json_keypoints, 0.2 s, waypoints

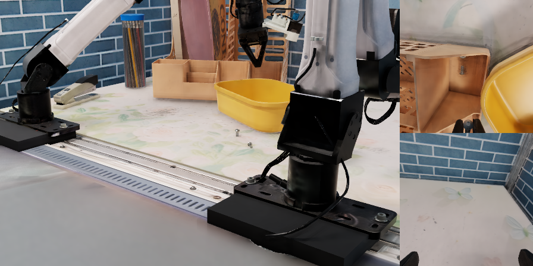R 367 -331 123, 98 -11 -19, -8 -99 15, 94. L 480 88 107, 24 -4 -97, -84 -52 -18, 7. Camera -539 -562 296, 74 60 -30, 63 -78 0
{"right": {"points": [249.6, -318.0, 144.9, 371.3, -274.8, 114.2, 362.4, -386.7, 131.2]}, "left": {"points": [451.8, 92.6, 223.7, 468.9, 80.9, 104.7, 491.5, 94.8, 109.6]}}

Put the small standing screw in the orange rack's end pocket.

{"right": {"points": [249.7, -318.1, 145.1, 371.4, -274.9, 114.5, 362.4, -386.9, 131.5]}, "left": {"points": [470.1, 86.2, 198.8, 493.0, 76.6, 81.0, 510.0, 86.2, 85.2]}}
